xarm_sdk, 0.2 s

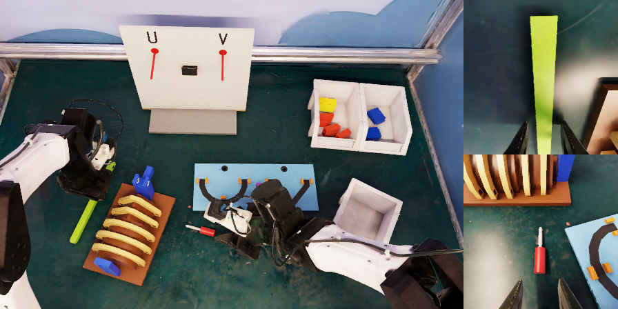R 251 -18 46, 21 70 -68, 95 -30 -1, 34. L 353 284 17, -1 1 -100, -29 -96 0, 34. Camera -2 -3 859, 48 -4 -88, -2 -100 3
right.set_servo_cartesian([251.1, -17.5, 46.3, -179.4, -47.0, 72.1])
right.set_gripper_position(301)
left.set_servo_cartesian([352.7, 284.3, 17.3, -179.8, 0.6, -17.1])
left.set_gripper_position(299)

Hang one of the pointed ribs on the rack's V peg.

right.set_servo_cartesian([251.1, -17.5, 46.1, -179.3, -47.0, 72.1])
right.set_gripper_position(310)
left.set_servo_cartesian([352.4, 283.0, 30.8, -179.8, 0.4, -17.1])
left.set_gripper_position(304)
